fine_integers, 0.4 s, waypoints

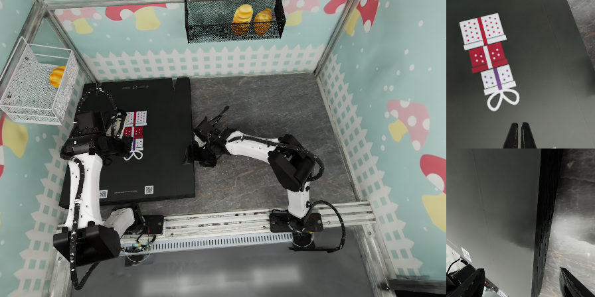R 228 92 73, -5 57 -82, 7 -81 -58, 71. L 250 318 199, 51 -13 -85, -23 -97 1, 0. Camera -166 -7 965, 46 -2 -89, -2 -100 1
22805,9249,7302,-25250,-1063,405,7091,25027,31793,19902,29338,-3310,8371,0

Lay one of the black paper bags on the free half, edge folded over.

22540,9141,7127,-25330,-1021,438,7200,25028,31798,19786,29359,-3255,8577,38
